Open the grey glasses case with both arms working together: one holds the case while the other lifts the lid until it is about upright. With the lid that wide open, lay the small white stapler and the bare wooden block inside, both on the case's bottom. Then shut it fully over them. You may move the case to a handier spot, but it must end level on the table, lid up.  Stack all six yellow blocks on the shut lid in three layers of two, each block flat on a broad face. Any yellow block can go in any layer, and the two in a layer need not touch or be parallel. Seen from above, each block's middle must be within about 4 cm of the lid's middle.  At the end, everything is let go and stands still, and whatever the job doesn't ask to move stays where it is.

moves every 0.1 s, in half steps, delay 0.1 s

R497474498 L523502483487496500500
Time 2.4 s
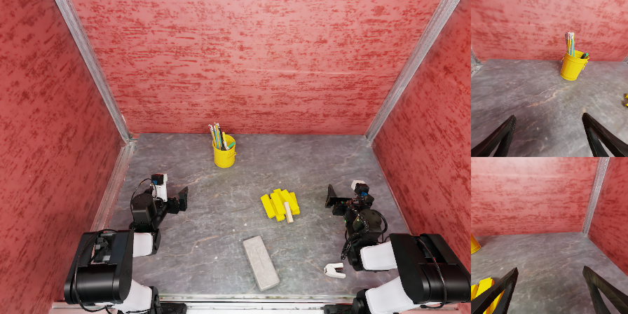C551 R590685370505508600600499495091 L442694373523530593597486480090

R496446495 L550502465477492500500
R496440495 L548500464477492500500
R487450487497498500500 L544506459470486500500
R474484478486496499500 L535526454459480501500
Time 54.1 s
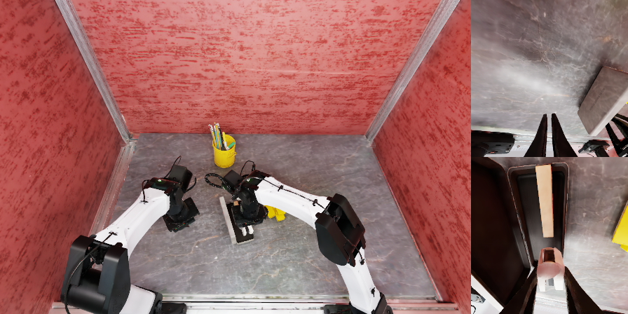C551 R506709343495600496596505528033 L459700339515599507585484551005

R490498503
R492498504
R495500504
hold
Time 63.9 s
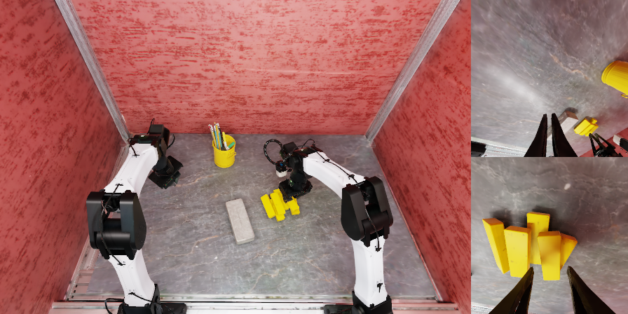C551 R549712371500600499590500544046 L442691374512598514561482577005

L473508512496492502500
L475510509496492502500
L477510507496492502500
L475510509496492502500
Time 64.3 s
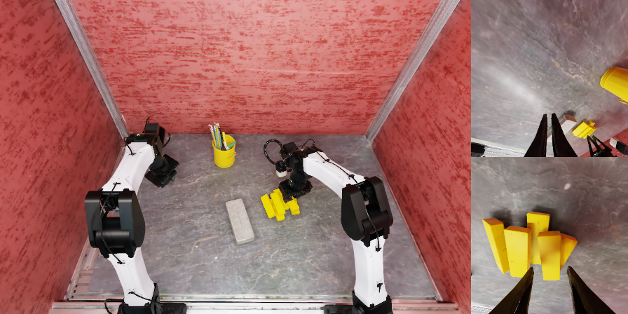C551 R549712371500600499590500544046 L439691376511598515558481579005

L478508509496494502500
L484508508496494502500
L489508504494496501500
L492510504494496501500
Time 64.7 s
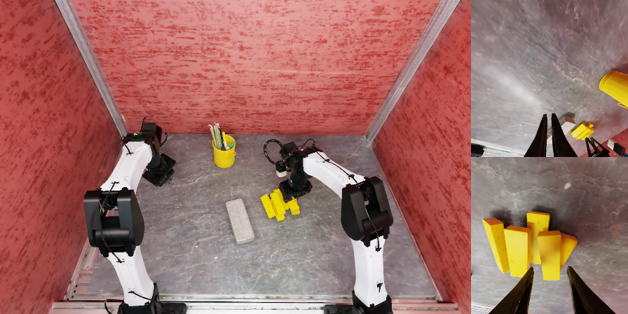C551 R549712371500600499590500544046 L437691376511598515557481580005

L492510504
L492512501
L492508501
L494504501
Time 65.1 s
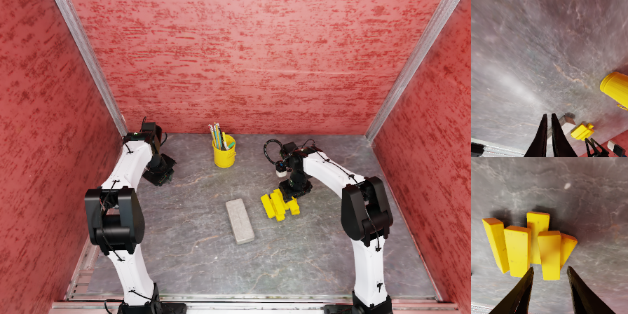C551 R549712371500600499590500544046 L437692377511598514556483581005

hold
hold
hold
hold
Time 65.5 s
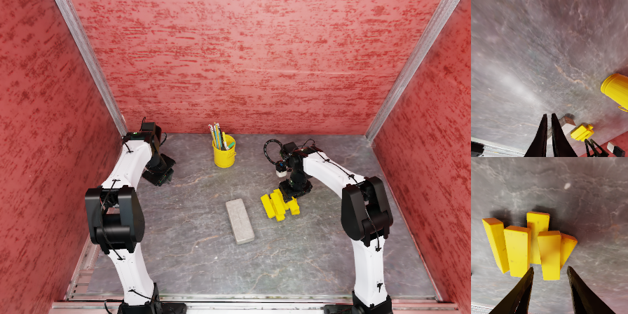C551 R549712371500600499590500544046 L436692377511599513555483582005

R496508505
R495514509498498499500
R496516512
R496522512
R497530508
R498540506
R498544506
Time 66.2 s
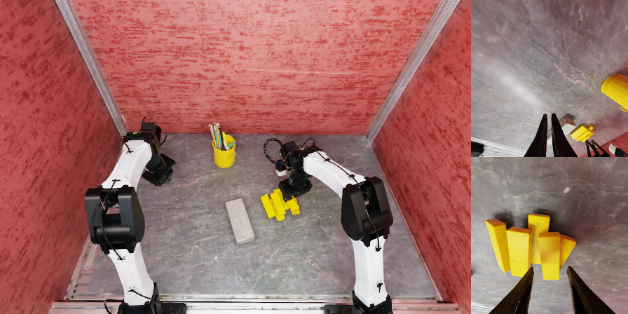C551 R549711372500600500589500545046 L436692377511599513555483582005

R498544503
R500544500
R501540498
R500538500
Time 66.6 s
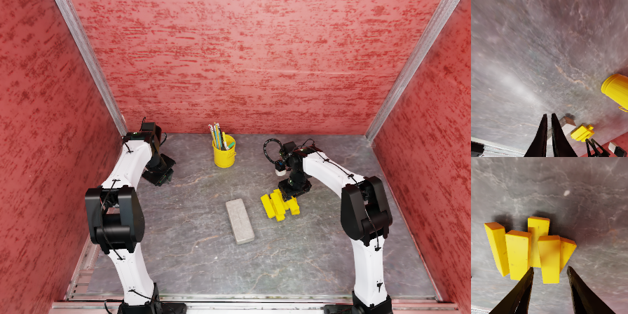C551 R549712373499600501589500545046 L436692377511599513555483582005

R500536500
R500536500
R501530498
R500516500
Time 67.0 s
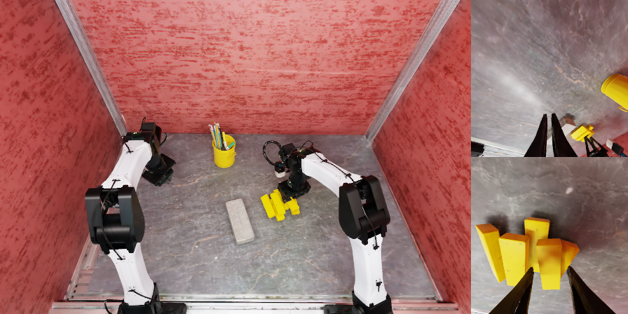C551 R549715373500600499589500545046 L436692377511599513555483582005

hold
hold
hold
hold
R500498500500500500476
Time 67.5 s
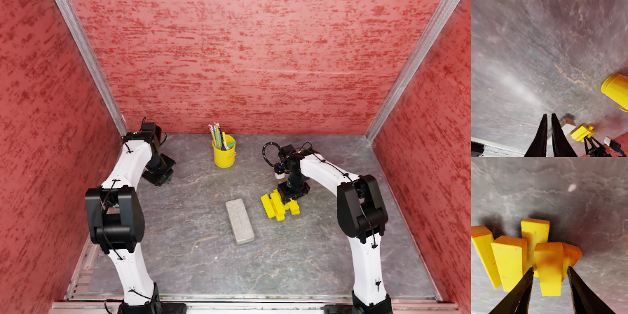C551 R549717373501600498589500545046 L436692377511599513555483582005

R500498500500500500476
R500498500500500500487
R500498500500500500494
R500498500500500500494
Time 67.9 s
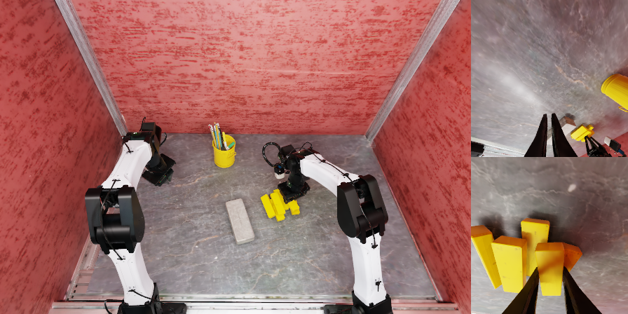C551 R549717373501600498589500545029 L436692377511599513555483582005

R500498500500500500494
R498468499500498500504
R494438498500494500500
R482426491502484501500
R474428485502476501500
R460446470500464500500
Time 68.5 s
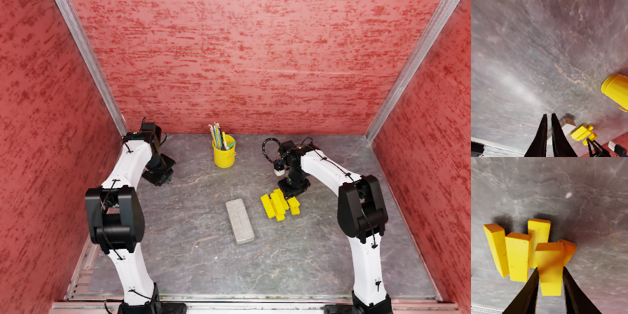C551 R548712373501600498588500548029 L436692377511599513555483582005

R446452461502454501500
R438458462503448502500
R438460465505446504500
R440460469506446505500
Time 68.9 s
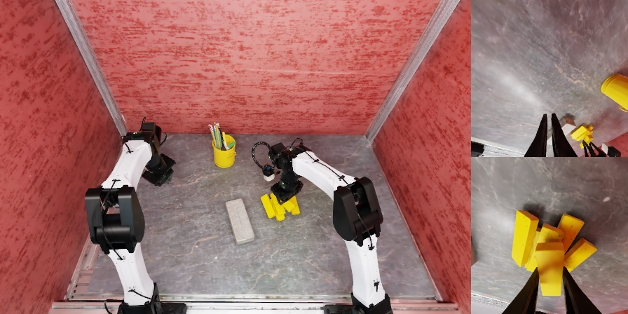C551 R540710368502600495575501566029 L436692377511599513555483582005

R441460472506446505500
R441460472508446506500
R439460471508446506500
R439464471506446505500
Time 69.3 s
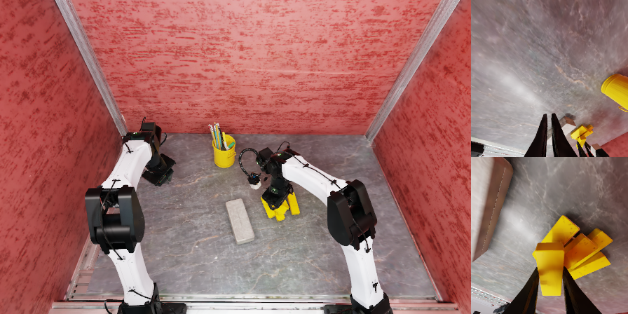C551 R531710362503600496553502585029 L436692377511599513555483582005

R438464472506446505500
R438466472506446505500
R440474469505446504500
R443480466502446501500
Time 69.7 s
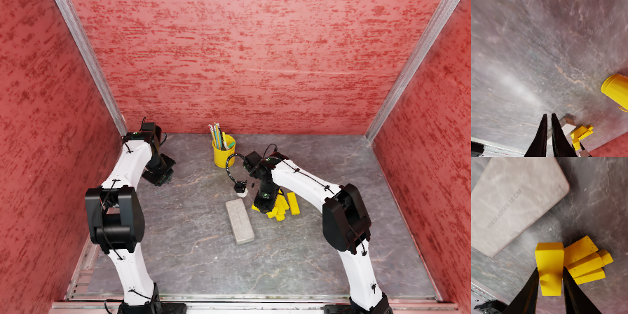C551 R521707358502600499528500596029 L436692377511599513555483582005

R443484466499444502500
R443490466499444502500
R445498463498444499500
R449502461497448498500
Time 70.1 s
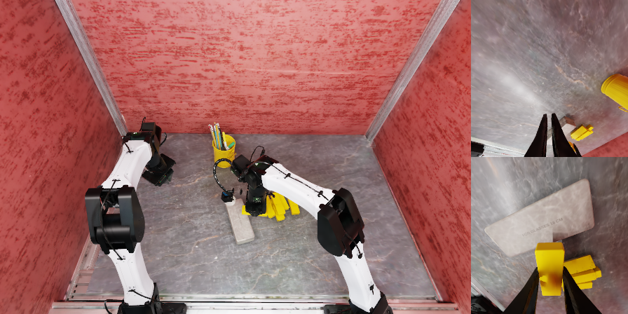C551 R513705354501600501504499600029 L436692377511599513555483582005

R451498465497452498500
R462496474497462498500
R473500476497468498500
R479504479497474498500
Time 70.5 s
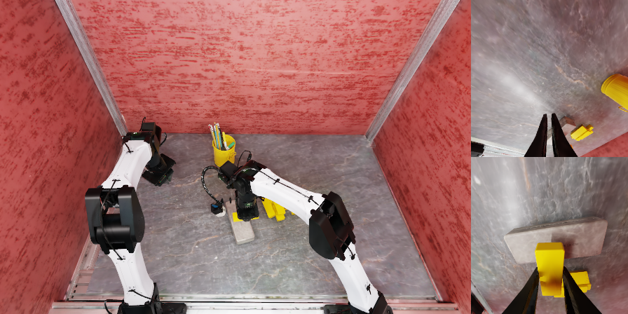C551 R505705350501600501482499598029 L436692377511599513555483582005

R486506482497480498500
R488510486498486499500
R493512490498492499500
R496516492
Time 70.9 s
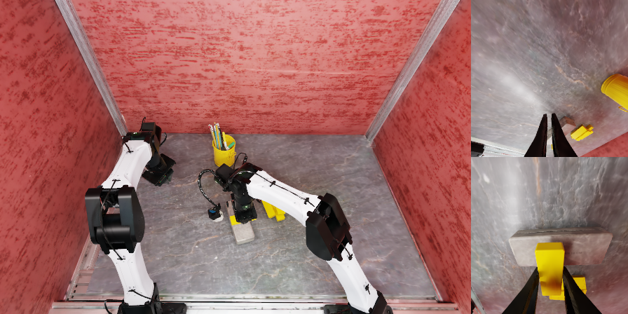C551 R503706349502600501473500596029 L436692377511599513555483582005

R496522492
R497526490
R497524490
R495518491
